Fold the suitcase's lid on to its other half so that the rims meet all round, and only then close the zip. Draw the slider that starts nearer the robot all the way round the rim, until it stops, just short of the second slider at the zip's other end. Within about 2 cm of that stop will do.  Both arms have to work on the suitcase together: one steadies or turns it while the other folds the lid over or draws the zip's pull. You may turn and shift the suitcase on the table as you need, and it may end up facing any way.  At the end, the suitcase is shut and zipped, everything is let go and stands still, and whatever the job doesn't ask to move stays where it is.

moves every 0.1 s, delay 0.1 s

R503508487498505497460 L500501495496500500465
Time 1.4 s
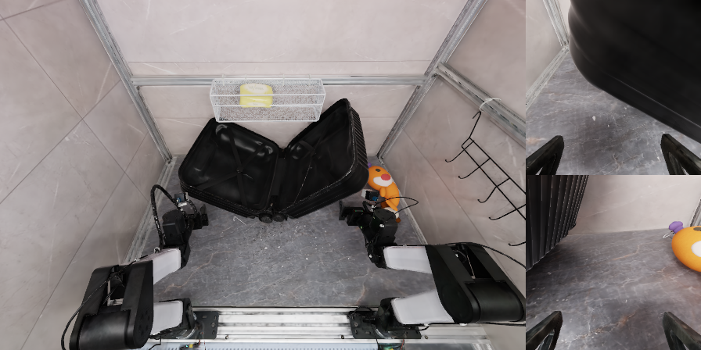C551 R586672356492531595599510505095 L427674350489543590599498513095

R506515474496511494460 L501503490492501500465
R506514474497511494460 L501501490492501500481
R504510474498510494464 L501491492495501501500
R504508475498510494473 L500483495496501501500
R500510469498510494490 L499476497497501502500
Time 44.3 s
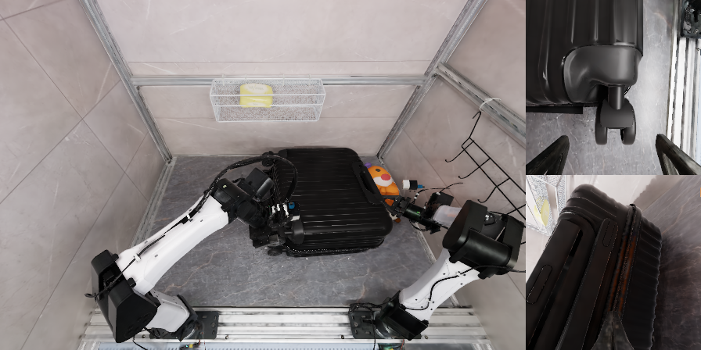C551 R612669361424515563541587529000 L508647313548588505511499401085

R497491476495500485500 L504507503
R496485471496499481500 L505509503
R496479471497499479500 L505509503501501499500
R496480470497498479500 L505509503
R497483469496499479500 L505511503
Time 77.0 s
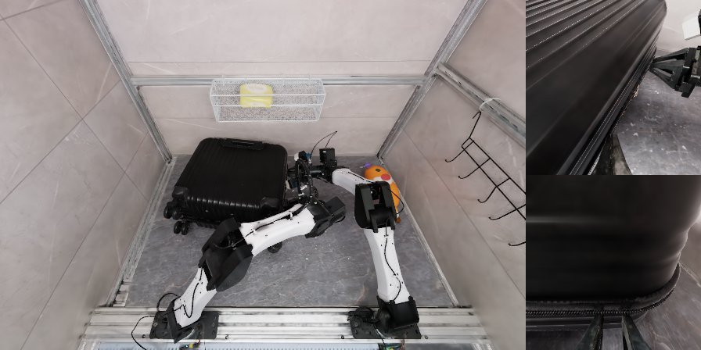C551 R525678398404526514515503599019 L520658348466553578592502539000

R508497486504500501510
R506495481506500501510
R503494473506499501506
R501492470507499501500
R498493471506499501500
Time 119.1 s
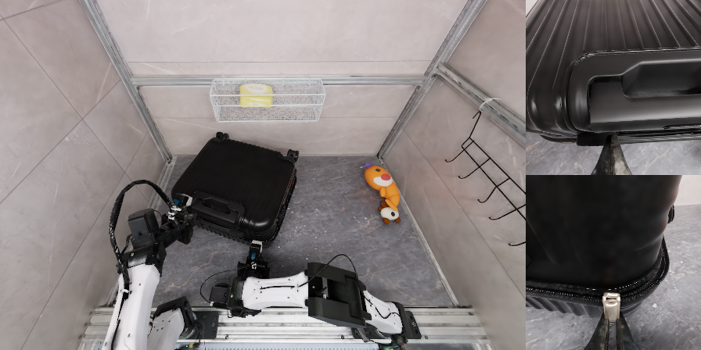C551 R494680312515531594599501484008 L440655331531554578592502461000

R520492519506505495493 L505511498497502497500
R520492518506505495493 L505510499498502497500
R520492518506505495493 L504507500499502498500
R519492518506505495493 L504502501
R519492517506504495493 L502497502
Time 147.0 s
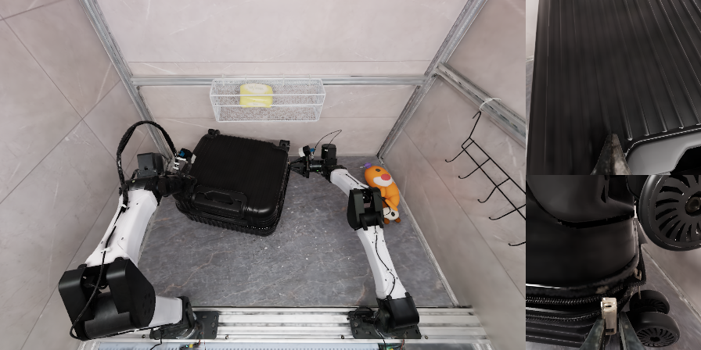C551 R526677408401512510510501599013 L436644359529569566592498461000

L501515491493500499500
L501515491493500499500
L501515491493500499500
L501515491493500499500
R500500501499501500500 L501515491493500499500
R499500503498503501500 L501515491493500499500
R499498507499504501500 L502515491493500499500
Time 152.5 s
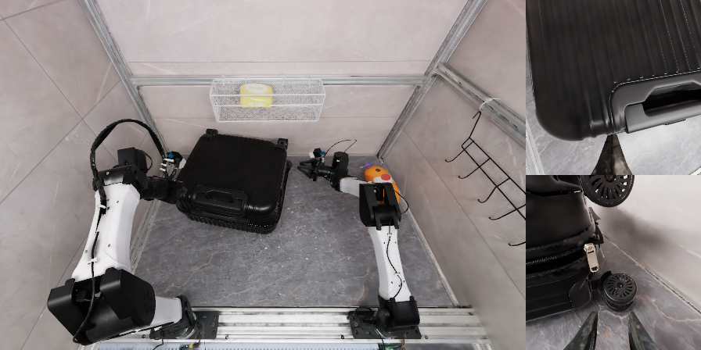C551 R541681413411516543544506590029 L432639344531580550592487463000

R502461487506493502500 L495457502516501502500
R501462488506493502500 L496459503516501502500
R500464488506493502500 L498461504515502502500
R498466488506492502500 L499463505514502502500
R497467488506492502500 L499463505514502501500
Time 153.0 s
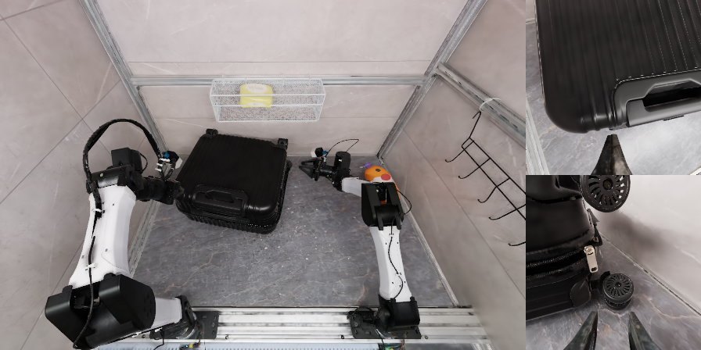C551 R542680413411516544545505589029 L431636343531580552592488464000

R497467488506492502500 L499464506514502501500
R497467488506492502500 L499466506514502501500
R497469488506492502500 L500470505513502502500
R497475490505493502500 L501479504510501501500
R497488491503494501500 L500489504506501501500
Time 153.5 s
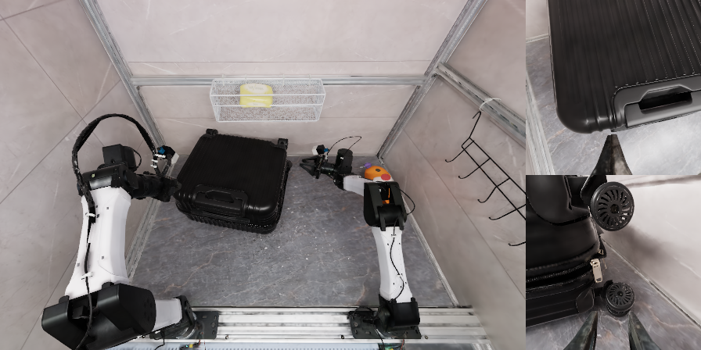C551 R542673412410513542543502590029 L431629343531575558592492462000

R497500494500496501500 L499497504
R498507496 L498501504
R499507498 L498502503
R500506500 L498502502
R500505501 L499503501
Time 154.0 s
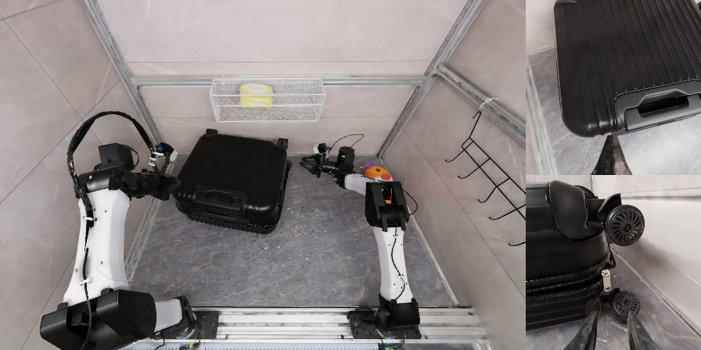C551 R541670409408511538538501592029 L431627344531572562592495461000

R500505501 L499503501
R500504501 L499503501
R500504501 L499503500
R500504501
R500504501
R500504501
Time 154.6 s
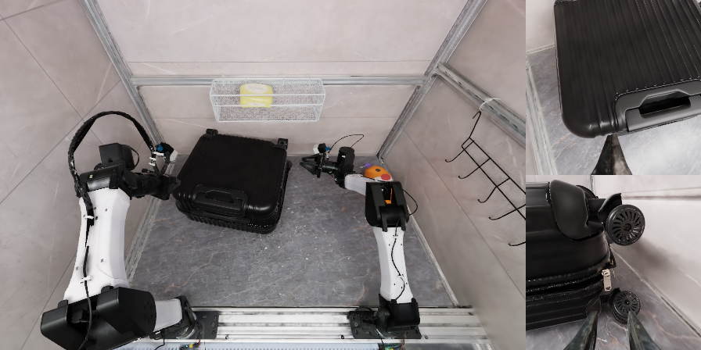C551 R541670410408511538539501592029 L431627345531573561592494461000

R500504501
R500504501
R500504501
R500504501
R500504501
R500503501
R500503500
R500502500
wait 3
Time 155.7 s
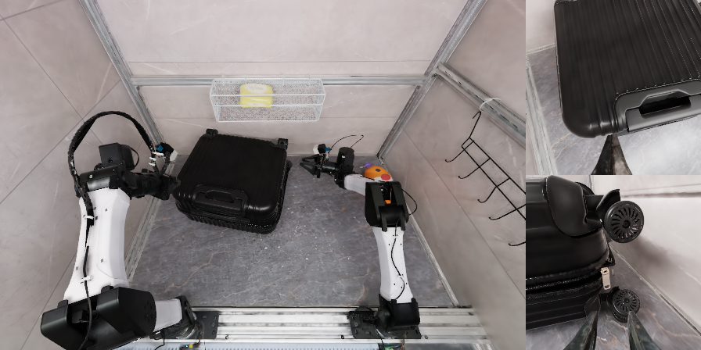C551 R541671410408511538539501592029 L431627345531573561592494461000

hold
hold
hold
hold
hold
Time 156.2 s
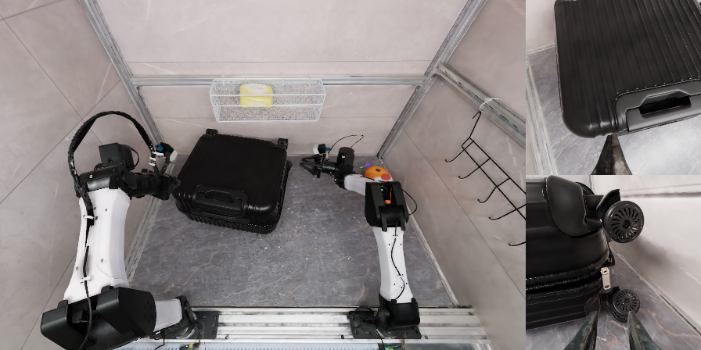C551 R541671410408511538539501592029 L431627345531573561592494461000

done
